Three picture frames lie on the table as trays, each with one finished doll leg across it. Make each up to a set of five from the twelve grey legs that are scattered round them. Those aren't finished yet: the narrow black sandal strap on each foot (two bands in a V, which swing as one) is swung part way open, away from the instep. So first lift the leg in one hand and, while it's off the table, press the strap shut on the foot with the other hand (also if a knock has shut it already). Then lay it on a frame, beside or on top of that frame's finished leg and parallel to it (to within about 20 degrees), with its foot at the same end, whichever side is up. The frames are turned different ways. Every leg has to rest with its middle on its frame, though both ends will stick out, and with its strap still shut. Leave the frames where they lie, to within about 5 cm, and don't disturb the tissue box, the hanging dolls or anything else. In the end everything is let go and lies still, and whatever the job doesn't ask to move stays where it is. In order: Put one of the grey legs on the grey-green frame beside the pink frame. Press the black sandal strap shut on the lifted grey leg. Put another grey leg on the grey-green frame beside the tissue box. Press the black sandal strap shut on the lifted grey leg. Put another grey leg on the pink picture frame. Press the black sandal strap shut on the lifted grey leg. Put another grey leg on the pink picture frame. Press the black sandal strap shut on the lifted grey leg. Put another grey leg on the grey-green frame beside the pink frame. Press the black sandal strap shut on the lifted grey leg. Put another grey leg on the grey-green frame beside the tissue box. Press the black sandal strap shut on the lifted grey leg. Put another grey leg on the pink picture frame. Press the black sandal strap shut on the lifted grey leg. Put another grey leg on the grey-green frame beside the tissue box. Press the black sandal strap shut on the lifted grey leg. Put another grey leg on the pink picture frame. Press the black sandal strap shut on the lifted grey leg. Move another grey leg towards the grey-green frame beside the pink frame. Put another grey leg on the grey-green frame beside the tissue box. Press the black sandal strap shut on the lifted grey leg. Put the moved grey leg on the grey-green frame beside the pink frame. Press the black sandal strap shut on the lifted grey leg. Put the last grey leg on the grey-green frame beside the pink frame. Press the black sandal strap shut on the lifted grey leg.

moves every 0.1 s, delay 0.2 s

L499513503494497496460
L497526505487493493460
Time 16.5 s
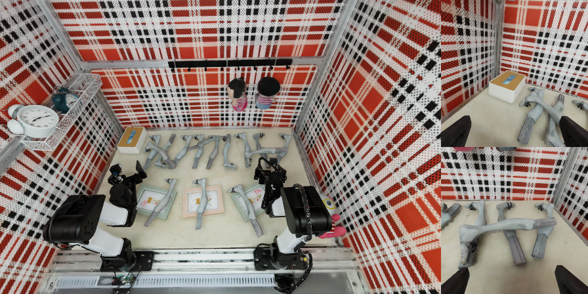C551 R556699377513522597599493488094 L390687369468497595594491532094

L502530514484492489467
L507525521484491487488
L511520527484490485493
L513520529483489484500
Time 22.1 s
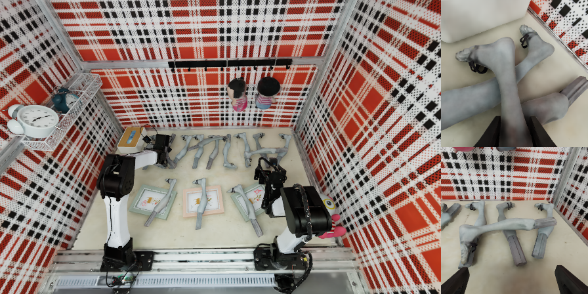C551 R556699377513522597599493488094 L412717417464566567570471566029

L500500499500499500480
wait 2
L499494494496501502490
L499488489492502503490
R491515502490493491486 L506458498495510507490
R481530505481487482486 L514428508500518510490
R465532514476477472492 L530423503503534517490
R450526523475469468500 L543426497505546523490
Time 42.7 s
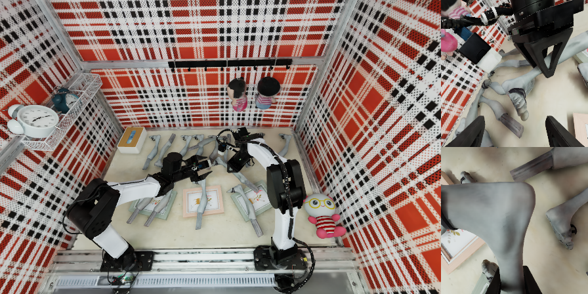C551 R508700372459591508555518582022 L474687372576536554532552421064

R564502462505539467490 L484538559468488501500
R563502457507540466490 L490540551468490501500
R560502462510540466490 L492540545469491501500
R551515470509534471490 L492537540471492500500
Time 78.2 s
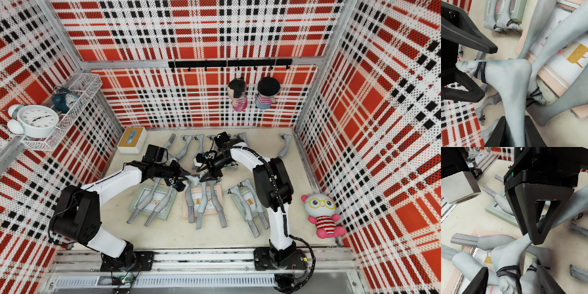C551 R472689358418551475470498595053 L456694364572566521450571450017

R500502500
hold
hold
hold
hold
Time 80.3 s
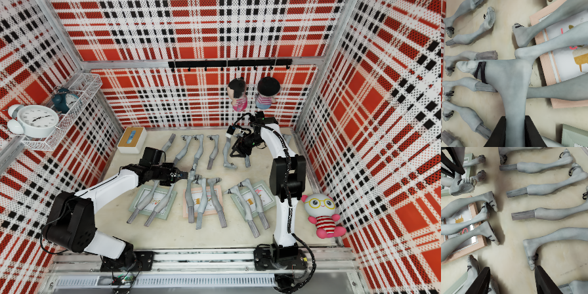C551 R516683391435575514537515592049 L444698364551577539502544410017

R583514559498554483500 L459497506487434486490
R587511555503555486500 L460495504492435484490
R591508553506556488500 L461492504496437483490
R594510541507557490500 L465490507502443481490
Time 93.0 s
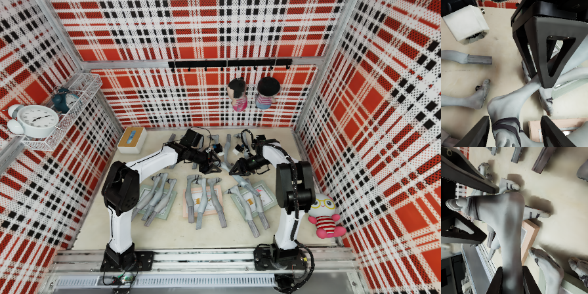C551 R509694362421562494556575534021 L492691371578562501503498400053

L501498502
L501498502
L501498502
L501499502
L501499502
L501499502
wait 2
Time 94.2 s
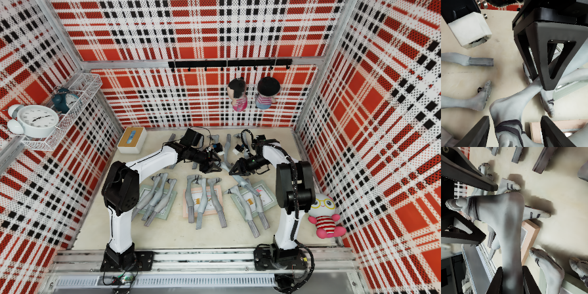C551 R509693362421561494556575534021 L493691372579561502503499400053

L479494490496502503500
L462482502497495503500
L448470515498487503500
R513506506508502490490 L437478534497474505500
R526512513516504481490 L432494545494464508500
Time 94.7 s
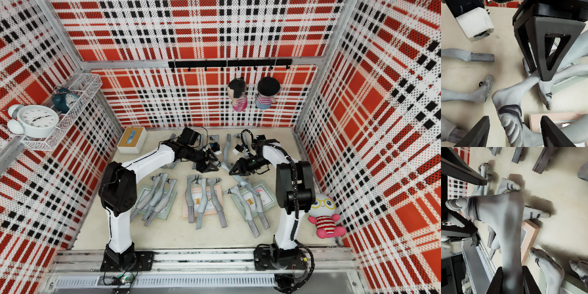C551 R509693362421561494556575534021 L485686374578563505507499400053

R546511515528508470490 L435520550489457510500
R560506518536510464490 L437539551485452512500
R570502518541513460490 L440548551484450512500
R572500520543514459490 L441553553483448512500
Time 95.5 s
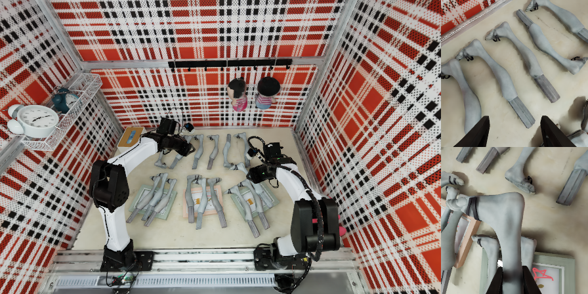C551 R533697359462583541586515549021 L453693403540578547578498438053

R528523518517508485490 L469544541494471506500
R521527517513507489490 L475552532494477505500
R516524517510505492490 L481558518493484504500
R513523516508505494490 L486559511493489503500
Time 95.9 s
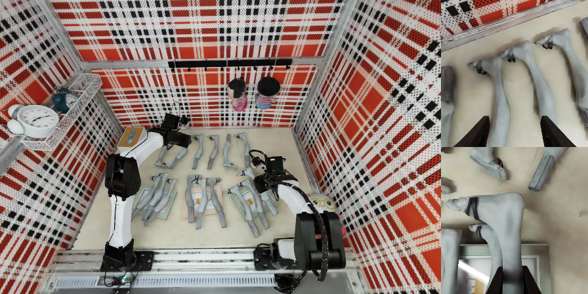C551 R540707357476582551589498546021 L447701419522580555593501462053

R512519514506505495490 L489553507495493502500
R511514512505505495490 L492545507496495501500
R511510509504504495490 L492538505497496501500
R510508507503504495490 L491536503496496502500
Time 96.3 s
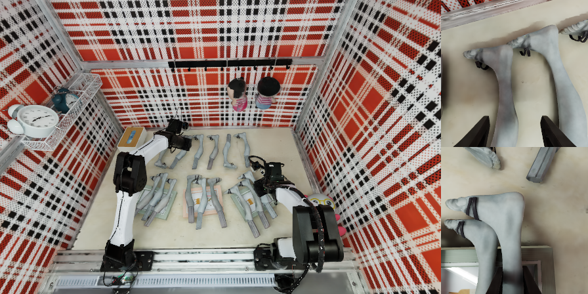C551 R541714359477581554589495546021 L446713421517583553594501467053

R510507505502504495490 L492530501496496502500
R510507505501505496490 L492525500497496502500
R510507504501505496490 L492521500497496501500
R510507504501505496490 L492519500497496501500
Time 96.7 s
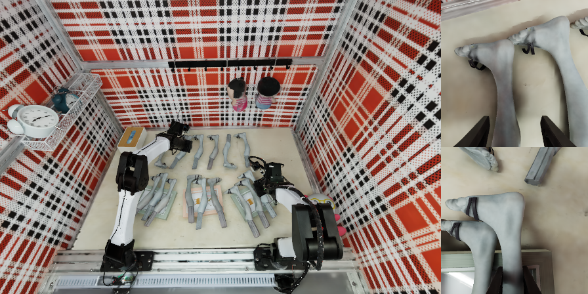C551 R541714359477580555589494546021 L446717422517584552595501468053

R509506503501504496490 L492520499497496501500
R507505501500503497490 L492520498497496501500
R505502500 L492519498497497501500
R502499502 L494516497497498501500
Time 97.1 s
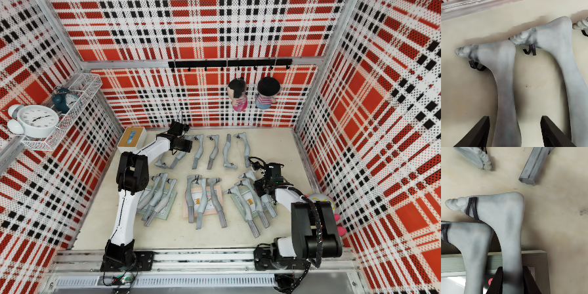C551 R543716360481581556590491543021 L446718423516583553595501469053

R500497502 L496512496497499501500
R499497502 L498507496
R499497502 L500503497
R499497502 L501501498
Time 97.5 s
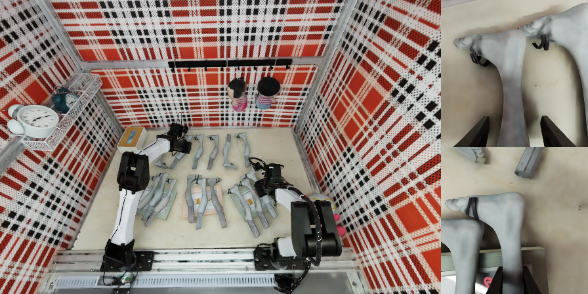C551 R544717360483581556590490542021 L444721422515585551596501471053

R499497502
R498497502
R498497502
R499497502
R499497502
R499497502501500501515 L501500499500500500460
R498497502501500501515 L501500499500500500460
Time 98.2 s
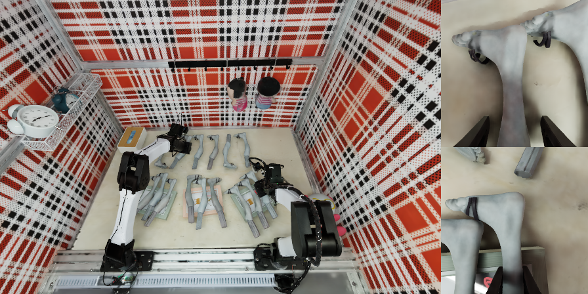C551 R544717360483581556590490542021 L444722422514585551596501471053

R499497502501500501512 L501500499500500500473
R499498501 L501499499500501500481
L501499499500501500481
L501499499500500500481
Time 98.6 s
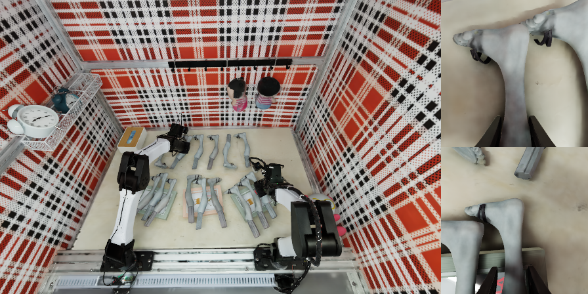C551 R544716360482581556590491542034 L444722422514585551596501471028

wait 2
L499494492496502501490
L498488485492503502490
L509459491498512501490
L522430501506522498490
R500497488494499500500 L539423494513538496490
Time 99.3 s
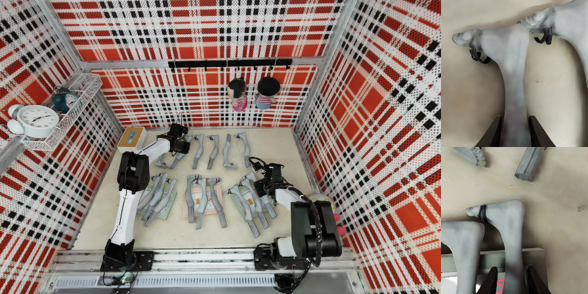C551 R544716360482581556590491542034 L443721420513587547595502470028

R500495475489498500500 L552421486520551494490
R492477468489492503540 L556436467523560494490
R485464463489487505540 L560450455526564493490
R470451462489476512528 L559459448530566491490
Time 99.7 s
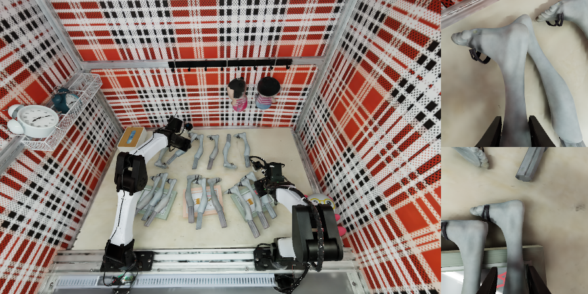C551 R543711358481582554590493543052 L451708416533584543577502437028

R458446462488467517507 L556459446534565488490
R449449458487459522500 L551453443540564484490
R444453453486455526500 L547446440545562481490
R442460453483453527500 L541443435548560477490
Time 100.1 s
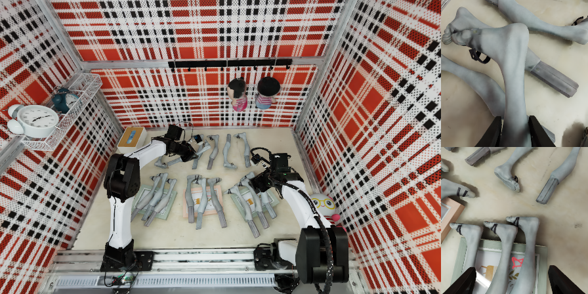C551 R534689354458577548577502564079 L462709397561575526529509405028

R441461456482452528500 L536443431549558475490
R443465468485456526500 L528448429547552473490
R444467477487461524500 L521453427545547473490
R450480478489470519500 L514458434539539475490
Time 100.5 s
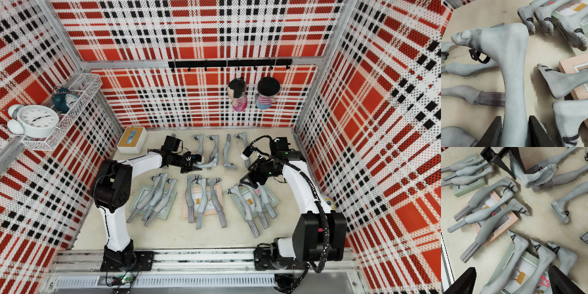C551 R519674350427567516539522589079 L470704376582556509482540410028

R455490478489477515500 L510461443534532476490
R467501475489485510500 L507464460526524480490
R477506477490490506500 L505469470520518483490
R488506483491495503500 L505472483514512487490
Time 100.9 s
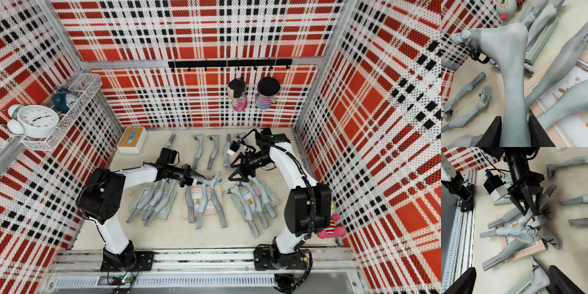C551 R505669348417555492511529595079 L472701358591541494467564431028

R493507486492497502500 L505475490511509490490
R496507488492498502500 L505476494508507492490
R497508489492498502500 L505477496507506492490
R497507489492498501500 L505477496506505493490
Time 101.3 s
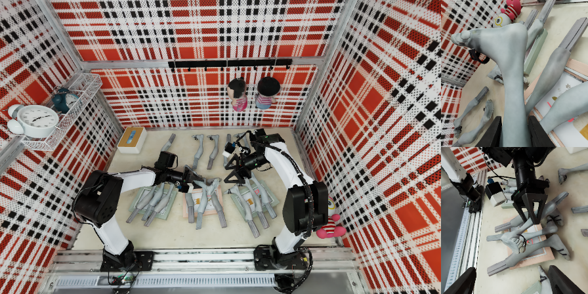C551 R502669347416554490508529595079 L472699355593537491466571438028

R497508489492498501500 L505477496505505493490
R497507490492498501500 L504480497504504494490
R498506492493499500500 L503486499503503496490
R499504495495499500500 L502492501502501498490
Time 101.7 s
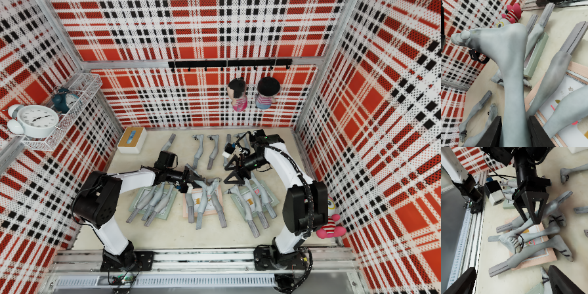C551 R502670345416553487506532594079 L473696354594533489467574442028

R500502497 L501496502
L501498502
L500498502
L500499502
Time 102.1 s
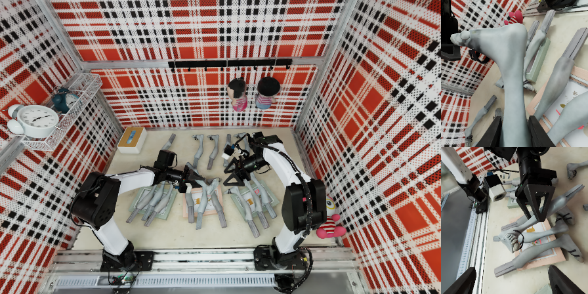C551 R502671344416552484505537593079 L473694354594531488468576444028

hold
hold
hold
hold
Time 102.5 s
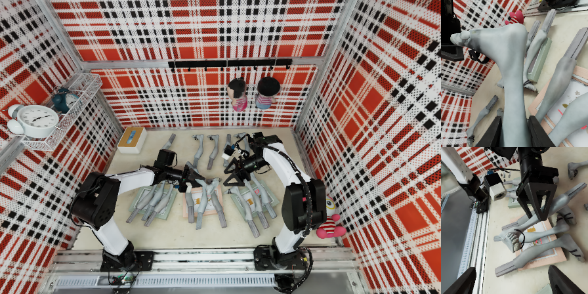C551 R502671344416552484505537593079 L474693355594531488468577444028

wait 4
R487507501502501499500
R473514501503502498500
R468517498503501498500
R472513499504502498500
R481506504505503498500
R486505504505503498500
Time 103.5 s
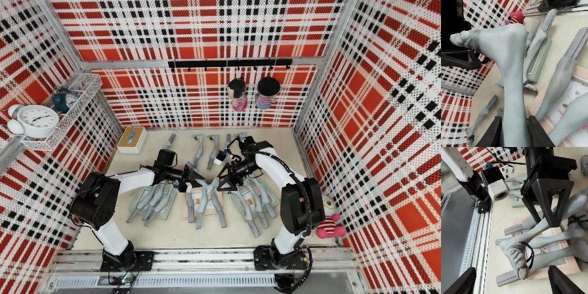C551 R492677340417552479502540592079 L474694355594531488468576444028

R491504504504502498500
R495504503503502498500
R500499506504503499500
R502497508504503499500
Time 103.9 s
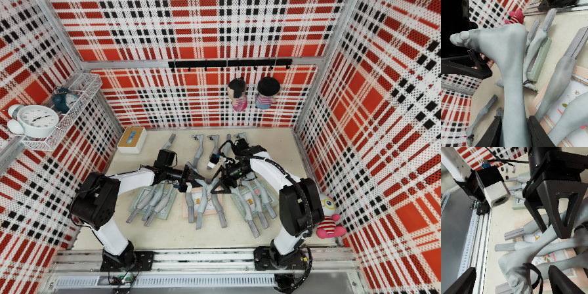C551 R488679339417552479502540591079 L474694355594532489468576444028

R503496508504503499460
R503496507504503499460
R503496507504503499460
R503496506504503499479
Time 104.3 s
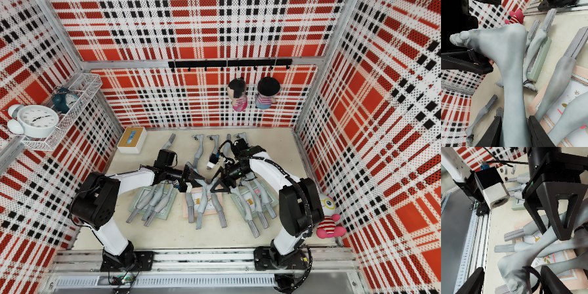C551 R488679340417552480503540592041 L474694354594531488467576444028

R504497506504503499486
R504497506503503499492
R503497505503502499492
R502497504503502499492
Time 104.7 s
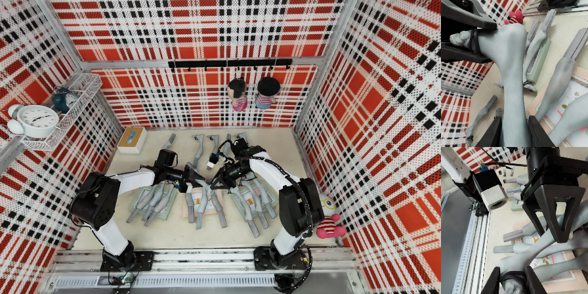C551 R488679340417552480503540592028 L474694354594532488467576444028

R502497504503502499527
R502498504503501499527
R501499503502501500518 L499502499
hold
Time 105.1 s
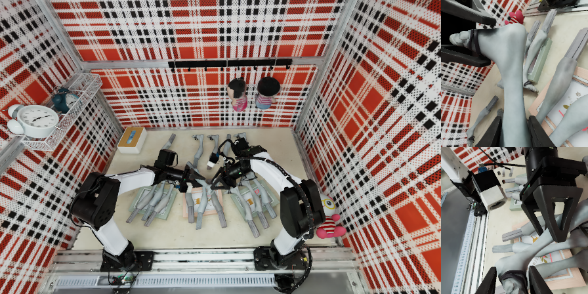C551 R488678341417554483505537593053 L474693354594532488467576444028

R499502499
R499502498
R499502498
R499501498
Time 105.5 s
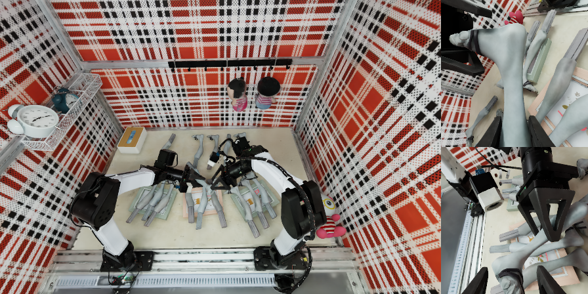C551 R489678341417554484506536593054 L474693354594532488467576444028

R499501498
R499501498
R499501498
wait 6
R509496493497497500500
R519493487496495499500
R530485506499499498500
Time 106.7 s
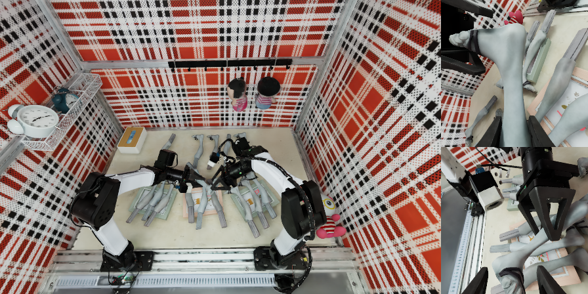C551 R489678341417554483505536593054 L474694354594532488467576444027

R536477528504505498500
R541484555508516498495 L500503505490491504490
R544497569508524496495 L499507509479481510490
R544511574507531495500 L498506507468471515490
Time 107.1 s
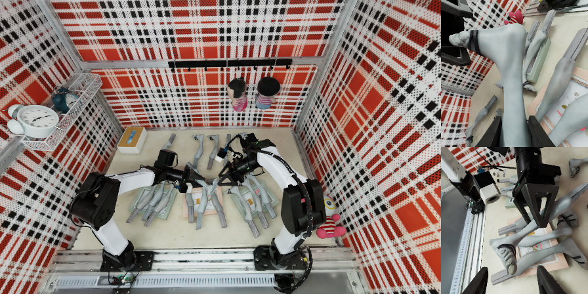C551 R499672348417554491511533594053 L474694354594532488467575442027

R542516580507535494500 L498502503462464519490
R540518580509537494500 L500495500458459520490
R539520580509539494500 L502494497455456521490
R539522583509542494500 L501495503454451520490
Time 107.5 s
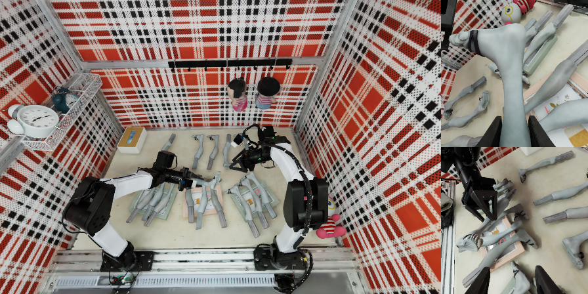C551 R513676368420556519541529587050 L472695353589546503478548415027

R540522587510544494500 L501493511456447520490
R542524590510546494500 L499489515461442515490
R545525590510547494500 L495487515466439512490
R545525588511546494500 L488490510472435507490
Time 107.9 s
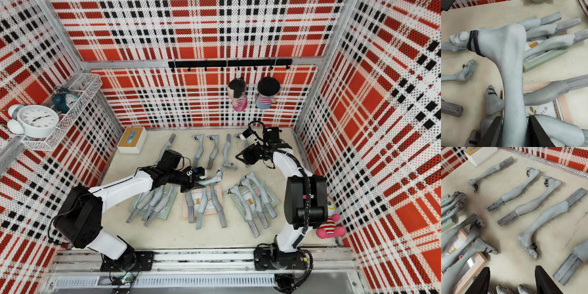C551 R522686388436559548571522567050 L475692350574566514513507401027

R544524584511545494500 L484490509477432503490
R539520580512540495500 L479493505483432499490
R533512578513536495500 L476497503487432497490
R521506571515528496500 L480499505490438495490
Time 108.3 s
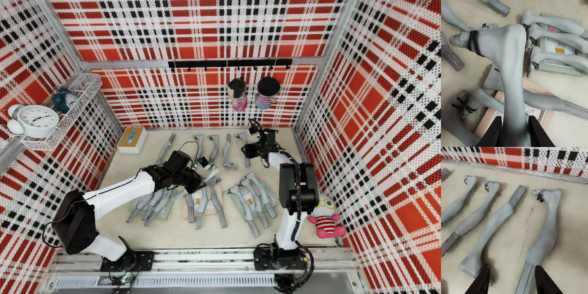C551 R533702408463563568592517535050 L474690347554578532565486425027

R513507563514522497500 L486501508493443494490
R507514549512515497500 L492511510496454494490
R503519539509511498500 L497522510499464496490
R502517530508508498500 L497535509500475498490
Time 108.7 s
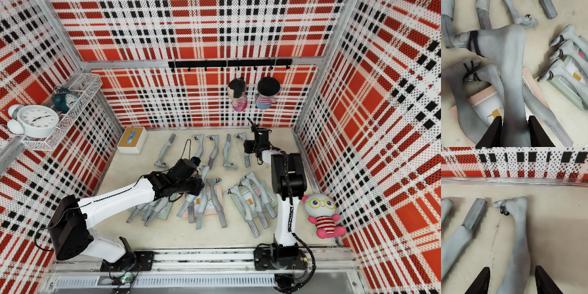C551 R537711424479560577598512517050 L473691344537581546592477467027

R500512528508506498500 L495542508501483501490
R500503525508505498500 L495536508503489501490
R499498524508505498500 L499528509504493500490
R501496518507505498500 L501518509505495500490
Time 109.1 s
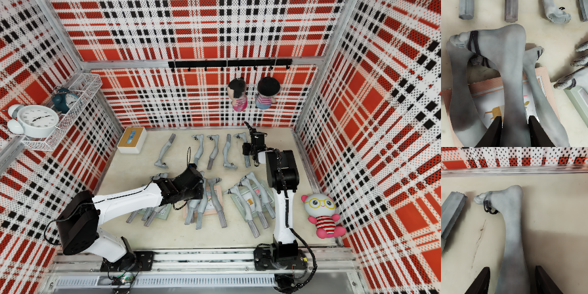C551 R536721428481561577598512515050 L471705343527584546596478485027

R501495514506505498500 L501514509505496500490
R502496512505504498500 L501507509505496501490
R503496511504504498500 L501502509505496501490
R503496511504504498500 L501500508505496501490
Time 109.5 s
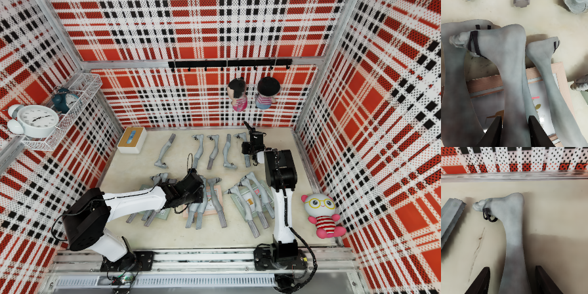C551 R536721430482559579598512514050 L471710343526585546596478486027

R502496511504504498500 L501500508505496501490
R502496509504504498500 L500500508505496501490
R501496506503503499500 L500500507504496502490
R501497504 L499500506504497502490
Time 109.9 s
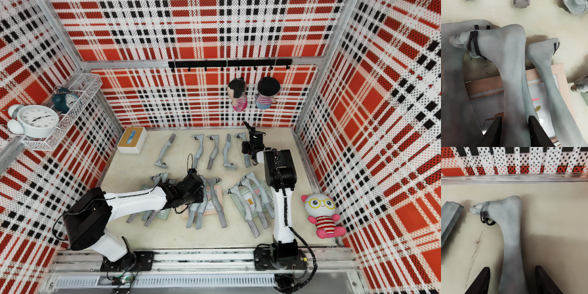C551 R536721432484558580599510512050 L471710343526584548596477487027

R501498502 L499500504503498501490
R501498501 L499501503
hold
hold
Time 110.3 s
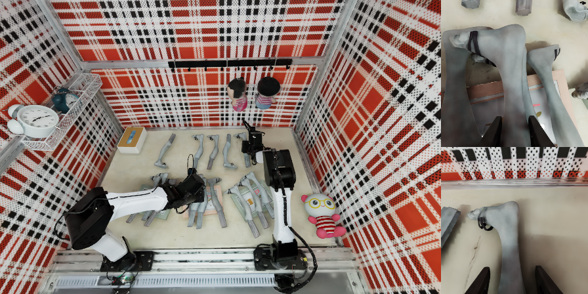C551 R536721432486557581599509511050 L471711345524582551597479488027

hold
hold
R500499500500499500460 L501500499499501500515
R500499500500499500460 L500500499499501500515
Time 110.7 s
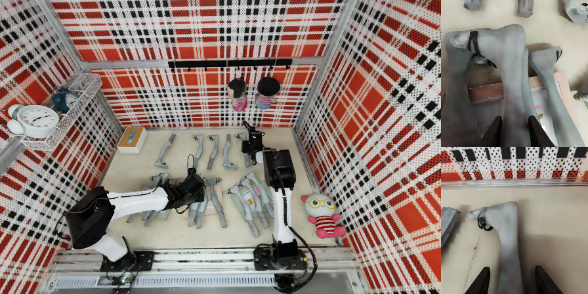C551 R536721432486557581599509511050 L471711345524582552597479489027

R500500500500500500475 L500500499499501500512
R501505497498500499485
R501504497498500499486
R501504497498500499486 L501500498
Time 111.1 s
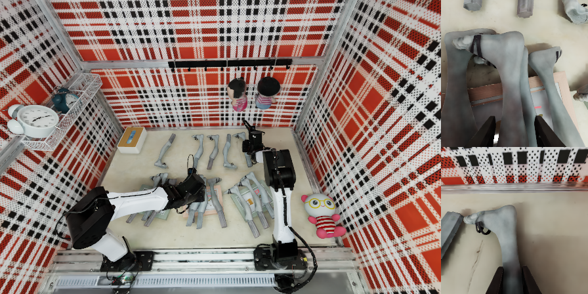C551 R536719433485555582599510511021 L471711345524582552597479489041

R501504497498500499486
R501504497 L493494492498502504500
R501504497 L485487486496503507500
R500500492495499500490 L496452495507512502539
R498496486491497500490 L513417507518521495539
